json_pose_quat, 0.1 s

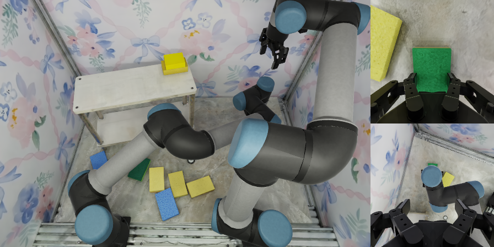R 560 -318 450, 1 0 -100, -95 -32 0, 85. L 575 -352 19, 0 0 -100, 97 25 0, 52. Camera -147 -28 1034, 57 3 -82, 3 -100 -2
{"right": {"position": [0.560, -0.318, 0.450], "rotation": [0.000, 0.812, -0.583, 0.003], "gripper": 0.085}, "left": {"position": [0.575, -0.352, 0.019], "rotation": [0.002, -0.612, -0.791, 0.001], "gripper": 0.052}}

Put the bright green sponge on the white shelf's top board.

{"left": {"position": [0.577, -0.351, 0.021], "rotation": [0.001, -0.612, -0.791, 0.002], "gripper": 0.041}}
